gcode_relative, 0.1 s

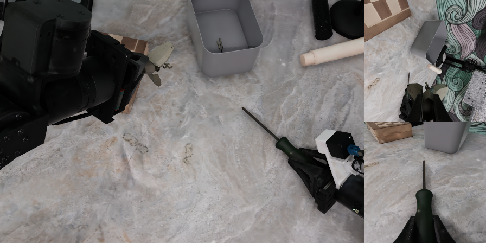R 281 -230 14, 70 60 -39, 65 -76 -2, 23. L 354 50 207, 64 -50 -58, 48 -33 81, 14. Camera 56 2 630, 44 -3 -90, -2 -100 2

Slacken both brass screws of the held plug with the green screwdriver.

T1 G91 G1 X-0.2 Y0.2 Z8.7 A0.1 B0.1 C-0.1 S0.0
T2 G91 G1 X0.0 Y0.0 Z0.0 A0.0 B0.0 C0.0 S0.0
